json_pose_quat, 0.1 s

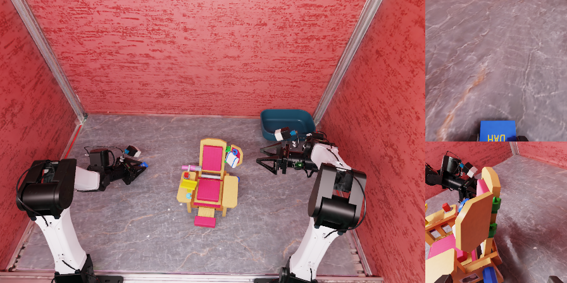R 393 -242 172, 28 94 -20, 88 -33 -34, 65. L 439 228 14, 61 -62 -50, -72 -69 -1, 25. Camera -117 -55 872, 63 -1 -78, 1 -100 2
{"right": {"position": [0.393, -0.242, 0.172], "rotation": [0.462, -0.692, -0.348, -0.432], "gripper": 0.065}, "left": {"position": [0.439, 0.228, 0.014], "rotation": [0.190, 0.796, -0.342, 0.463], "gripper": 0.025}}

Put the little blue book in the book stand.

{"right": {"rotation": [0.463, -0.691, -0.348, -0.433], "gripper": 0.066}, "left": {"position": [0.438, 0.226, 0.028], "rotation": [0.188, 0.797, -0.341, 0.462], "gripper": 0.015}}
